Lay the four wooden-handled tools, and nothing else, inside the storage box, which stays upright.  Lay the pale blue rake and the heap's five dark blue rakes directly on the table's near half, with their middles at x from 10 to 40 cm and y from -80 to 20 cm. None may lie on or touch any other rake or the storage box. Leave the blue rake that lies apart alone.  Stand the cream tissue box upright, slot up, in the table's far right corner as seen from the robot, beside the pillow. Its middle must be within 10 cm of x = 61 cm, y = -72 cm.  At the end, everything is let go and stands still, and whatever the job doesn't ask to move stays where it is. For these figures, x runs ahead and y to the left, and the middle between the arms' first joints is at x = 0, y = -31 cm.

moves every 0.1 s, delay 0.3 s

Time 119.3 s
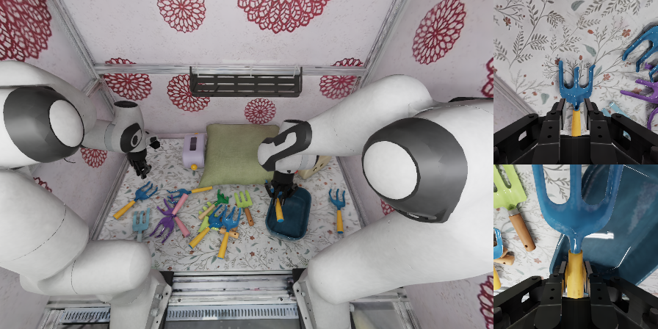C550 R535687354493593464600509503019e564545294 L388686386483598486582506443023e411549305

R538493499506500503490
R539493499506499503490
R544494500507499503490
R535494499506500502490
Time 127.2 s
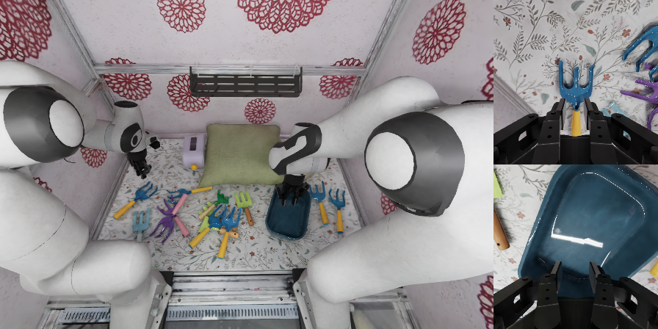C550 R544690355496594467598510517034e566546295 L388686386483598486582506443023e411549305

R462504499496498496500
R456505498495497495500
R465506500496498495500
R462509500496498495500
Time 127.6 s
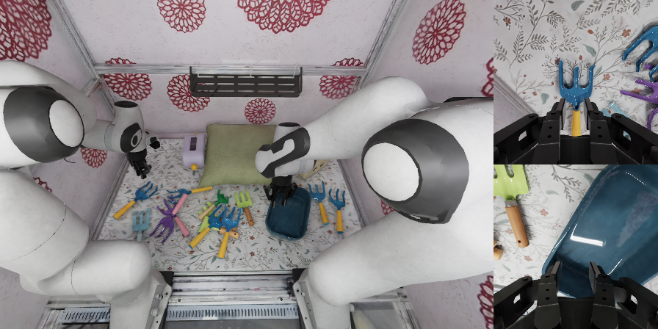C550 R533688353500594466598508520034e563546295 L388686386483598486582506443023e411549305

R460511499495498495500
R456512498495498495500
R464511499495498496500
R467516500496499496500
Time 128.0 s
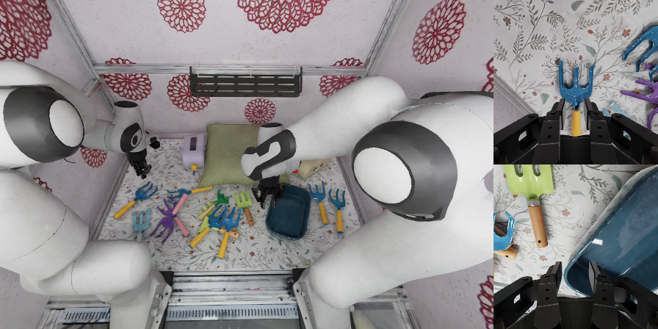C550 R522688351504594465597505524034e559546297 L388686386483598486582506443023e411549305

R473520501496499496500
R476522501496500496500
R478522501497500497500
R479520502497500497500
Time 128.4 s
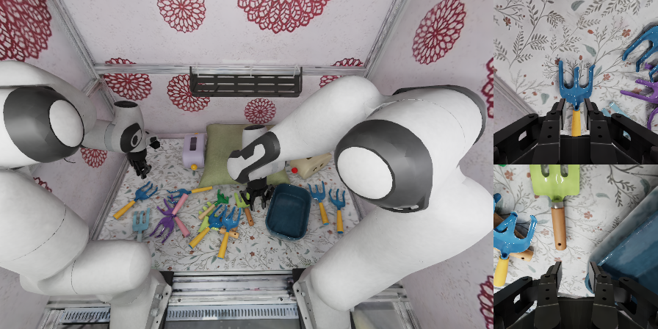C550 R513690350508593464596502527034e554548302 L388686386483598486582506443023e411549305

R483517503
R486516504
R489516505
R491516504
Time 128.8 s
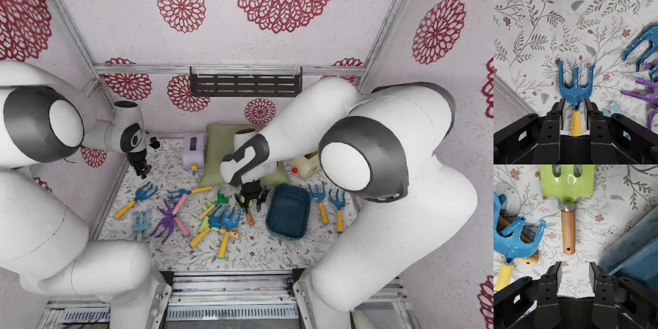C550 R508694349511592462596501528034e550550306 L388686386483598486582506443023e411549305

R492517504
R492518503
R492516503
R491513503
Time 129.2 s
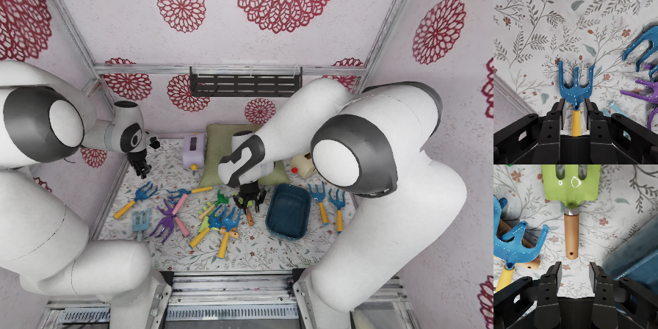C550 R507697349511592461596500529034e548551309 L388686386483598486582506443023e411549305

R491511503
R491509504
R491508504
R492508504
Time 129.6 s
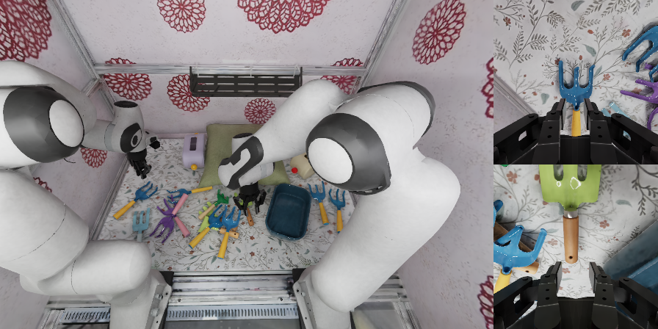C550 R507699349512592461596500529034e547552310 L388686386483598486582506443023e411549305

R493508503
R495506502
R498504501
hold
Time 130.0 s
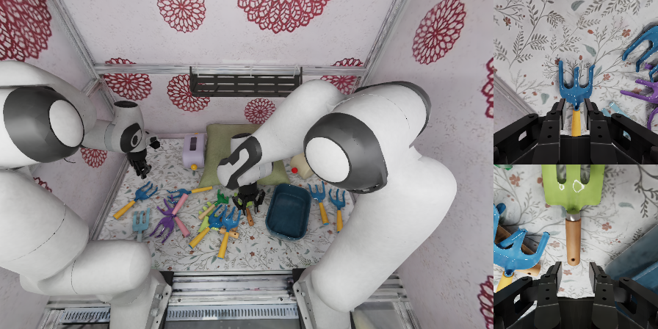C550 R506700349512592461596500528034e546552311 L388686386483598486582506443023e411549305

R502498501
R502497501
R502497500
R501497499
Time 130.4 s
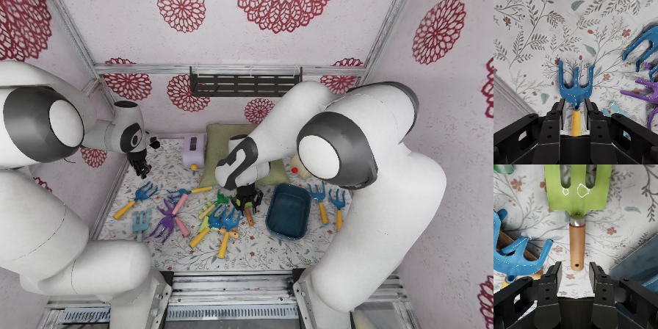C550 R505702350512591460596499528034e545554313 L388686386483598486582506443023e411549305

R501497499
R501497499
R501497499
R501497499
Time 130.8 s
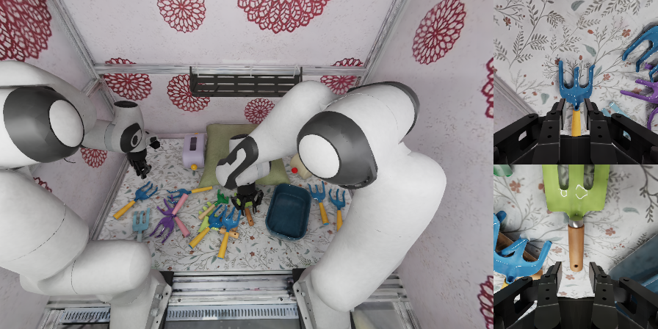C550 R505702350512591460596500527034e545554314 L388686386483598486582506443023e411549305

R501497499
R502497499
R502498498
R502499498
R503500497
R502500498
R502500498
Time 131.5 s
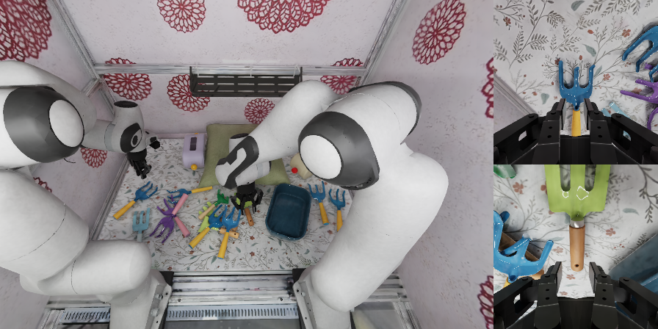C550 R504701350511591461596500527034e545553313 L388686386483598486582506443023e411549305

hold
hold
hold
hold
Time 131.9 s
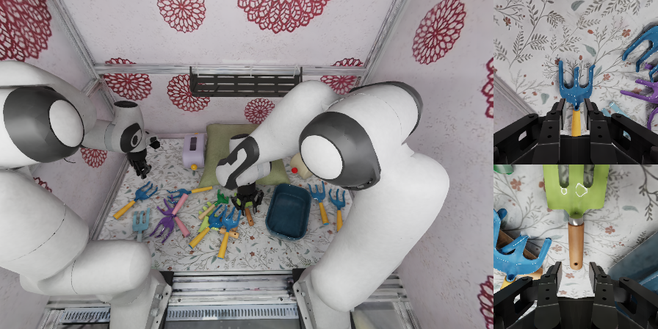C550 R505701350511591461596500527034e545553313 L388686386483598486582506443023e411549305

R501509497500500500506
R502518493500500500506
R502525491500500500505
R501530491
R500531492
R498530494
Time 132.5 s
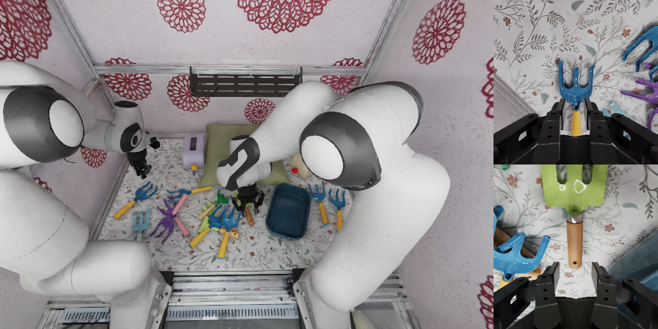C550 R506702348512591461596499527040e545553313 L388686386483598486582506443023e411549305

R497524497
R496517500
R495513501
R495510502
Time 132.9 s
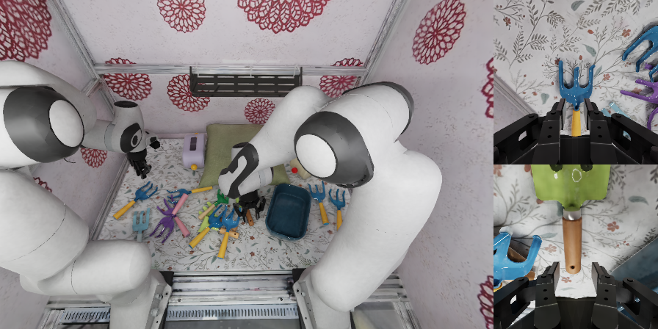C550 R507707345512591461596499527040e544554315 L388686386483598486582506443023e411549305

R495509503
R495509503
R496509502500500501460
R496507502500499501460
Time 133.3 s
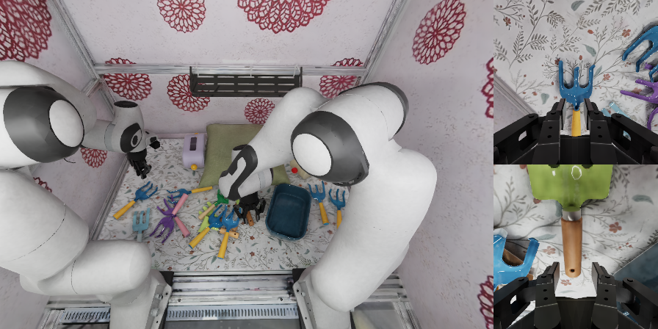C550 R507709345512591461596499527040e543555316 L388686386483598486582506443023e411549305

R497505502500499500462
R497502502500500500477
R498501502500500500479
R499500501500500500479
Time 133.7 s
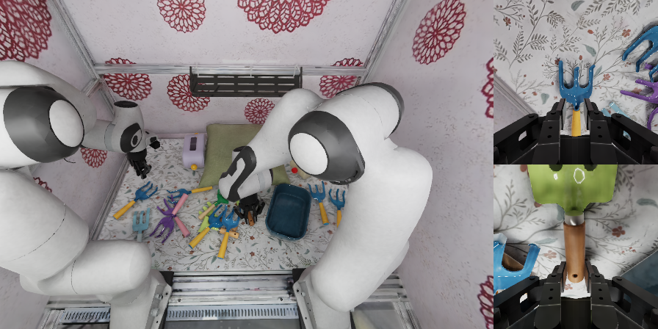C550 R507711345511591461596500527022e542556317 L388686386483598486582506443023e411549305

R500500500500500500479
hold
hold
hold
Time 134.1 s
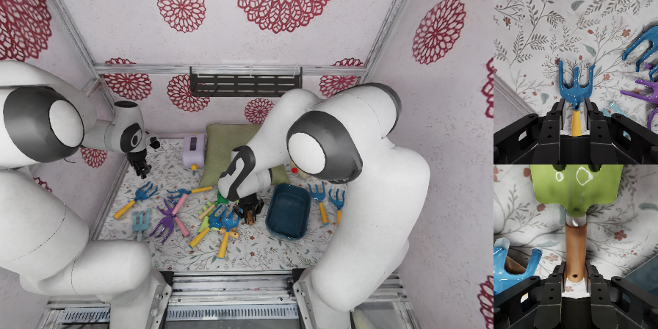C550 R506711346511591461596500527021e542556317 L388686386483598486582506443023e411549305

hold
R500494495
R500489490
R500475490
R501461491
R504439493
R505422495
R520423493502508499490
R536430491502515497490
R551453488502521496490
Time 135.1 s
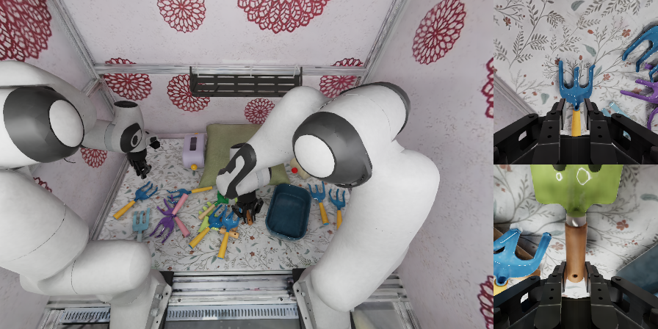C550 R505705344512591459596501529021e545554313 L388686386483598486582506443023e411549305

R560473485501524496490
R552487485501520497490
R550492483500520497490
R545493484500520497490
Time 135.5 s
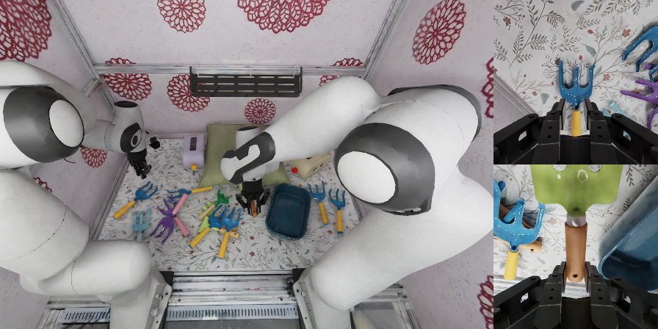C550 R511687344508591459598499517021e555547300 L388686386483598486582506443023e411549305

R539493486501518498490
R536494488502517498490
R531495489502515498490
R527496490502514499490
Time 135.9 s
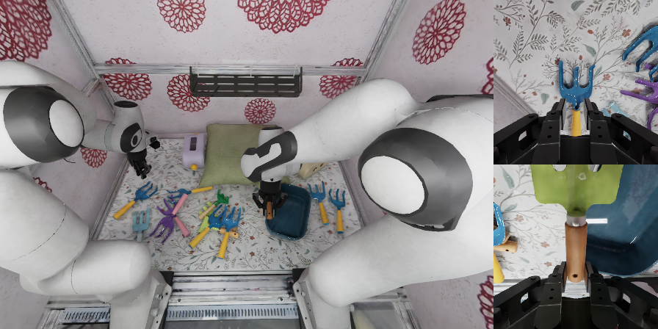C550 R525687342503590456600496499021e561546293 L388686386483598486582506443023e411549305

R523497491502512499490
R520497492503510499490
R515499493503507499490
R511500493503506499490
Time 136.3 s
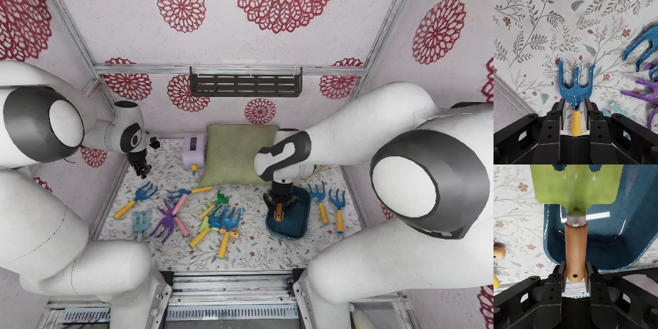C550 R533687340498589455599495486021e564545290 L388686386483598486582506443023e411549305

R509502494502505499490
R508503494502505499490
R507504495502504499490
R506503495502504499490
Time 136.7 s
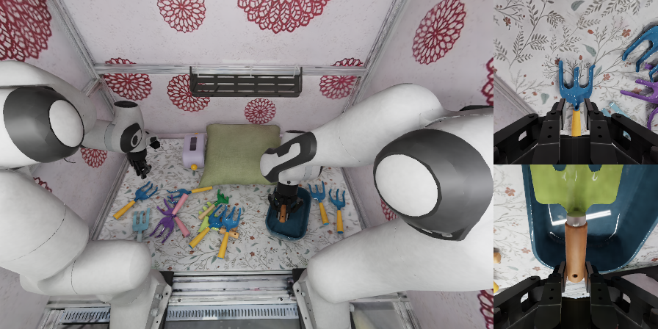C550 R537688339496589455598495481021e565545289 L388686386483598486582506443023e411549305

R506501495501503499490
R505500496501503499490
R505499497501503499490
R505499497501503499490
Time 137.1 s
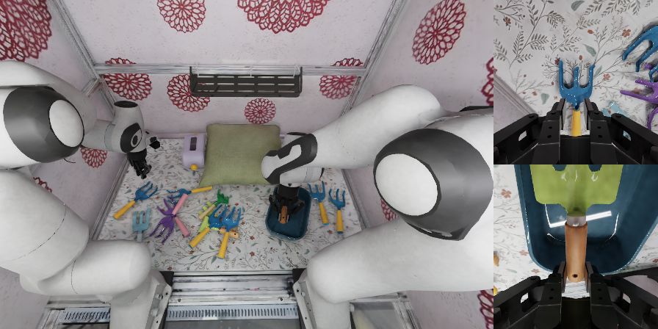C550 R538690339495590456598495480021e566545289 L388686386483598486582506443023e411549305

R505499497501503499490
R504499497
R503498497
R502497498
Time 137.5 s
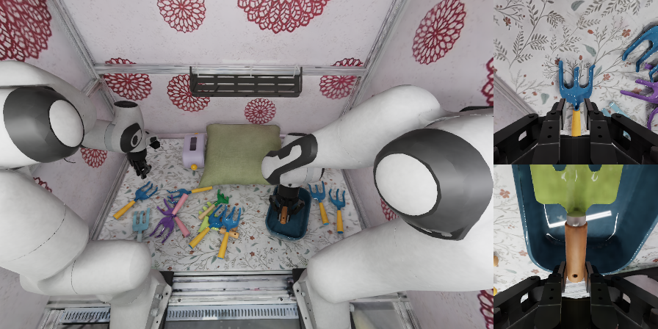C550 R538690339495590456598495479021e566545289 L388686386483598486582506443023e411549305

R501497499
R501497500
R501497500
hold
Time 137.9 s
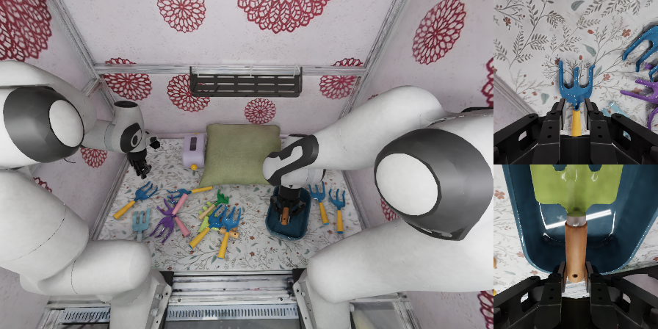C550 R539690338495590456597494477021e566545289 L388686386483598486582506443023e411549305

hold
hold
hold
hold
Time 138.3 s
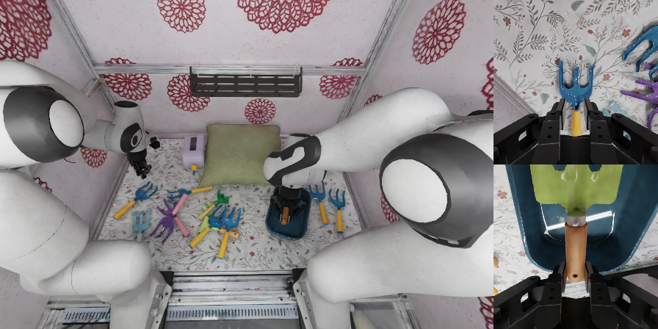C550 R539689338494590458597495477021e567545287 L388686386483598486582506443023e411549305

R502512499498499500490
R502523498496498501490
R502538499496498501490
R501551500496498501490
R498544501496499501490
R497540500496499501490
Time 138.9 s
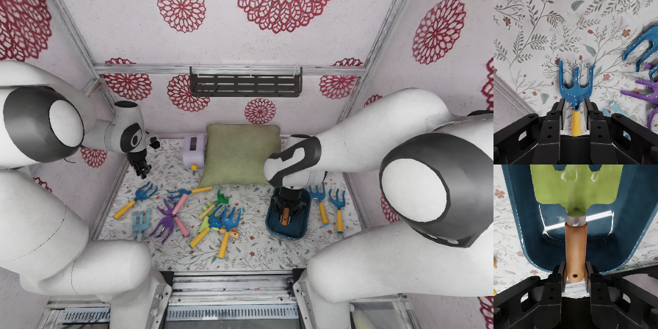C550 R539691337494590457597495477021e566545289 L388686386483598486582506443023e411549305

R494534502497499501490
R492529505
R491526505
R490520505
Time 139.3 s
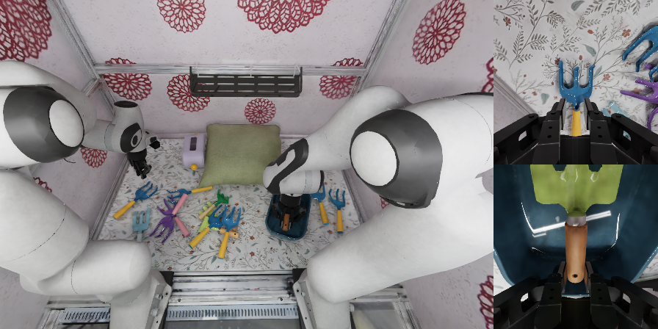C550 R541702336495590456597494477021e562547300 L388686386483598486582506443023e411549305

R490515504
R490511504
R490509504
R490508503
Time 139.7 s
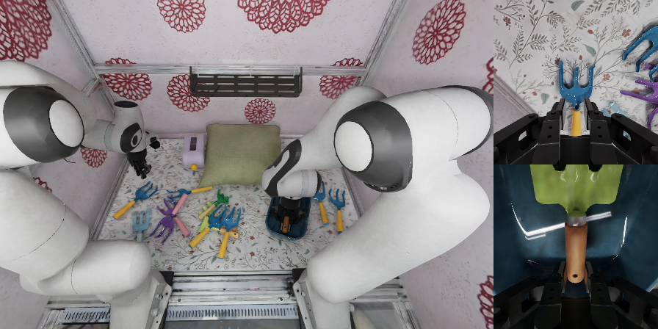C550 R542707336495589456597494477021e559548307 L388686386483598486582506443023e411549305

R492508503
R495507502499499500514
R498505501499499500511
R500502500499500500511
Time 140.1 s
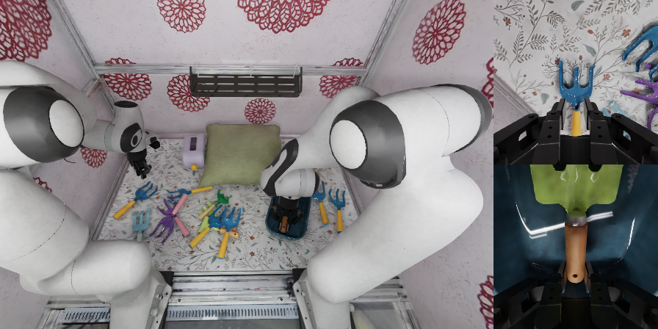C550 R540708337494589455597495477021e558549309 L388686386483598486582506443023e411549305

hold
R501498500
R501497499
R501497499
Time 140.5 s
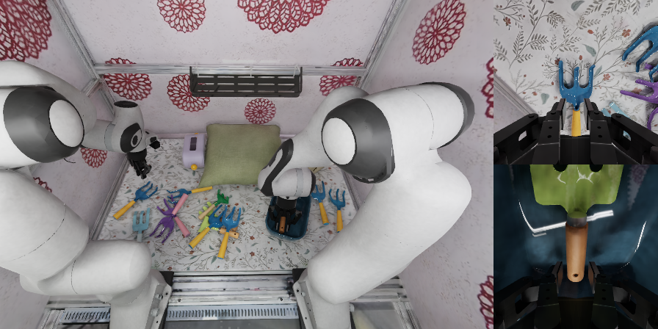C550 R539710337495589454597494478032e556550312 L388686386483598486582506443023e411549305

R501497499
R501497499
R501497499
R501497499
R501486504
R502475509
R503458513
R505445515
R494447508505500497508
R482455499508499495508
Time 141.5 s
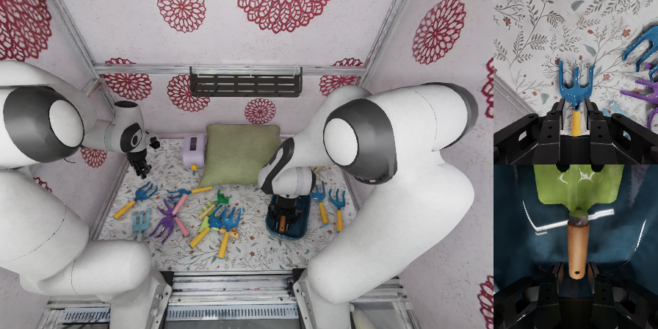C550 R538707338494588453597495478032e557550309 L388686386483598486582506443023e411549305

R475468491509499493507
R468482482510497492500
R465492478511497491500
R463498479512498491500
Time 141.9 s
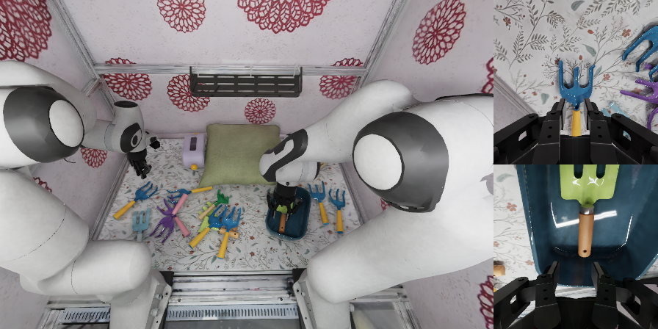C550 R534693342492590457597497477040e562546297 L388686386483598486582506443023e411549305

R461501481513499492500
R460502483513499494500
R459502484512499495500
R458501484512500497500
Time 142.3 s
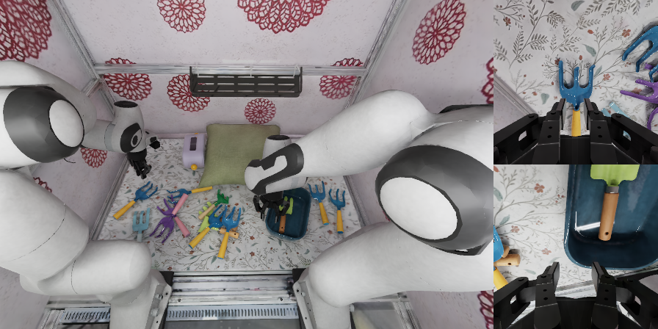C550 R522689337500594465598493480040e563545287 L388686386483598486582506443023e411549305

R457501484512500499500
R457501485512501500500
R456501484512501501500
R454502484511501501500
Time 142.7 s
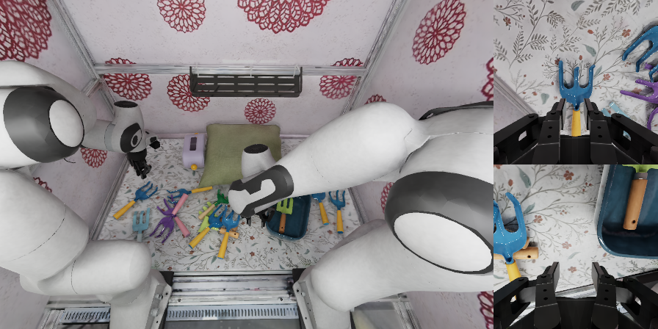C550 R509690332505597476598491481040e561545284 L388686386483598486582506443023e411549305

R455503485510501502500
R466504490507500501500
R470509492506500501500
R474512495506500500500
